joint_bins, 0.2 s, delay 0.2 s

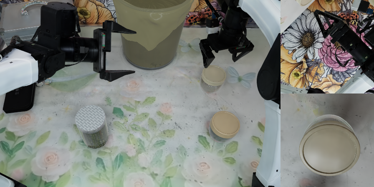R joints 7 124 120 -87 0 -8, 406 -256 149, -3 -1 -100, 26 -97 0, 94. L joints -23 86 60 1 48 -113, 328 20 260, 25 -93 -28, 71 -3 71, 94. Camera -120 -3 704, 58 -1 -81, 0 -100 1

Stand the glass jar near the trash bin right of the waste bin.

128 128 128 128 128 128 255 128 128 128 128 128 128 255
